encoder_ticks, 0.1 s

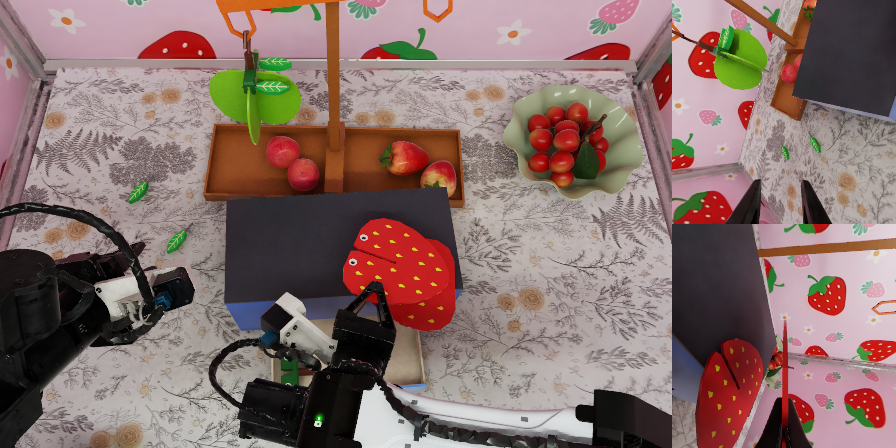R joints 78 100 74 -69 75 7, 223 -45 216, 94 -24 -25, 24 -9 97, 3. L joints -17 43 51 -43 3 63, 244 225 262, 77 -28 -57, -64 -29 -71, 30. Camera 5 -6 867, 43 1 -90, 0 -100 -1
2931,3190,2890,1264,2906,2131,3,1859,2538,2630,1555,2077,2765,30

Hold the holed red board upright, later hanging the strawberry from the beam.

2886,3057,2834,1482,2884,1876,0,1859,2538,2630,1555,2077,2765,30
